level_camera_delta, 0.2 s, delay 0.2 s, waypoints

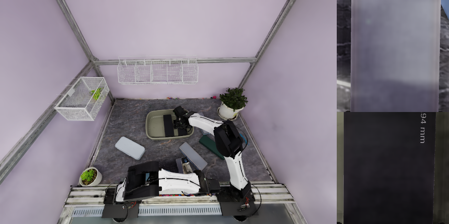R 100 766 493, -1 91 40, 100 -2 6, 80. L 100 768 140, -10 91 40, 97 0 24, 68. Camera 795, 0 77 63, 100 1 0

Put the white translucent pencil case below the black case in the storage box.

R499441494500499501501 L497473502500499502459
